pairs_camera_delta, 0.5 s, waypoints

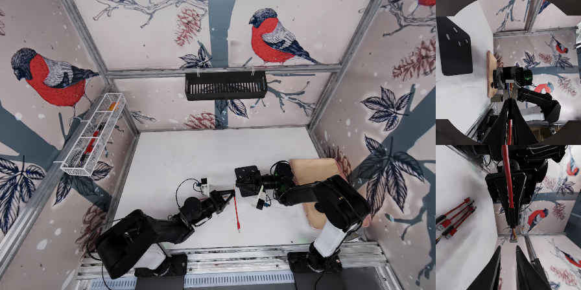R 90 165 791, -100 4 0, -3 -67 -74, 25. L 56 197 755, 85 -40 34, 4 -60 -80, 7. Camera 891, -1 -64 -77

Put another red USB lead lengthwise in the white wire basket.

R: position x=+40 y=-3 z=+0 rotation rx=+1.3 ry=-0.6 rz=+0.0 grip=+1 | L: position x=-35 y=-43 z=+4 rotation rx=+1.7 ry=-12.6 rz=+5.0 grip=-7
